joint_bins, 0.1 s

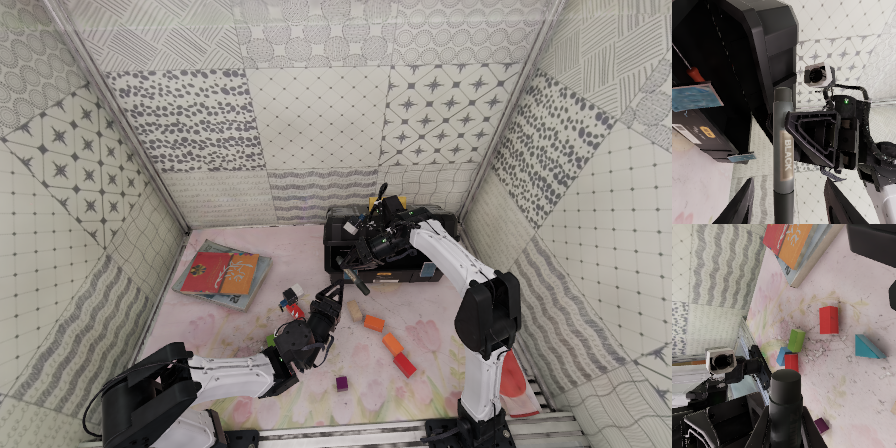R joints 21 113 107 -66 -56 2, 354 -28 237, -12 84 -53, 37 -46 -81, 19. L joints -59 86 31 59 -31 -82, 282 -2 236, 88 -48 4, -7 -4 100, 48. Camera -87 15 859, 69 -2 -72, -4 -100 -1

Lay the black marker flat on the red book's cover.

129 128 126 131 126 131 0 128 128 128 128 128 128 127
